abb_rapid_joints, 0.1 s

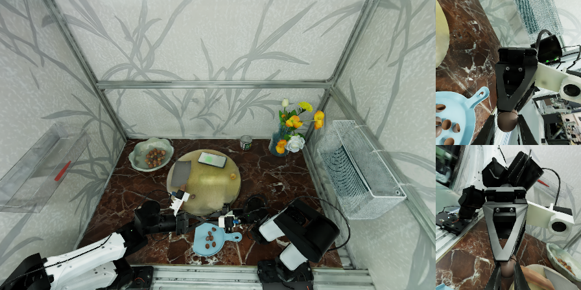R joints 37 90 12 82 -55 -25, 152 -14 182, -5 100 4, 88 2 48, 16. L joints -45 58 19 24 34 -51, 145 9 185, 13 -96 -23, -47 -26 84, 24. Camera -112 -62 888, 67 -1 -75, -3 -100 -2
T_ROB_R: MoveAbsJ [36.8,90.0,12.4,82.5,-55.2,-24.6], vmax, fine, tool0;
T_ROB_R: g_MoveTo 15.6;
T_ROB_L: MoveAbsJ [-45.2,58.4,19.1,24.2,33.7,-51.3], vmax, fine, tool0;
T_ROB_L: g_MoveTo 24.3;

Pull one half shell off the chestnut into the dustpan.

T_ROB_R: g_MoveTo 5.4;
T_ROB_L: MoveAbsJ [-45.2,58.3,19.1,24.9,33.4,-51.3], vmax, fine, tool0;
T_ROB_L: g_MoveTo 23.8;
